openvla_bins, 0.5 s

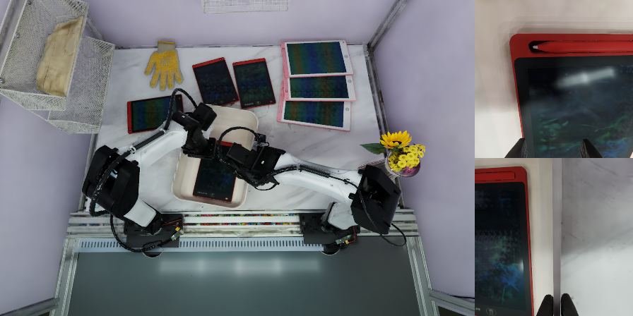R 43 44 854, -10 8 99, 97 21 9, 5. L -111 -11 909, 16 33 93, 97 11 -21, 41. Camera 911, -1 -30 -95

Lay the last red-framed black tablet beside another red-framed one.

128 128 128 128 128 128 1 127 134 143 128 128 129 110
